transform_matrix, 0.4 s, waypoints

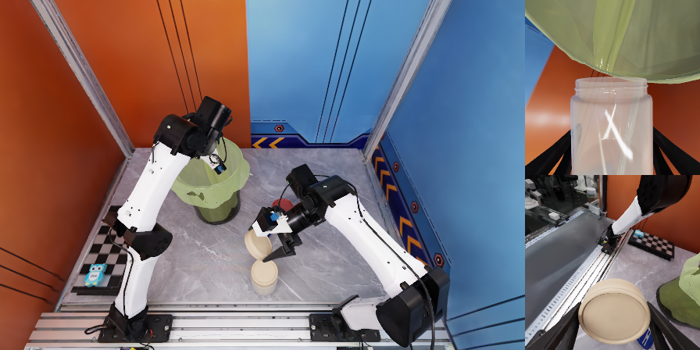R 149 -59 278, -30 79 -53, 90 41 11, 83. L 440 135 374, 76 34 -56, -56 78 -28, 83. Camera -117 -61 868, 64 -1 -77, 0 -100 0
right matrix: -0.309 0.903 -0.297 0.149 0.446 0.414 0.794 -0.059 0.840 0.113 -0.531 0.278; gripper: 0.083
left matrix: -0.340 -0.559 0.756 0.440 -0.522 0.781 0.343 0.135 -0.782 -0.278 -0.557 0.374; gripper: 0.083

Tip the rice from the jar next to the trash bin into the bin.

right matrix: -0.310 0.903 -0.298 0.150 0.446 0.414 0.793 -0.059 0.840 0.113 -0.531 0.278; gripper: 0.073
left matrix: -0.333 -0.557 0.761 0.440 -0.527 0.779 0.340 0.135 -0.782 -0.287 -0.553 0.376; gripper: 0.073
